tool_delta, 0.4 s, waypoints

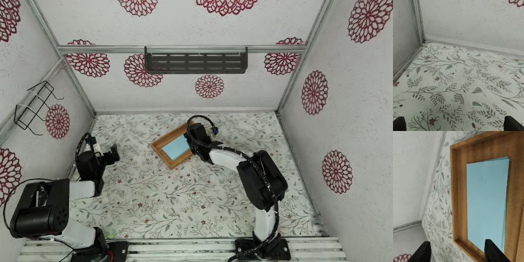R -29 747 587, -32 58 75, 39 80 -45, 54. L -426 754 527, -16 29 94, 98 -9 20, 92. Camera 875, 0 77 64, 100 0 0

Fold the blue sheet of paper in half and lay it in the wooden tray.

done
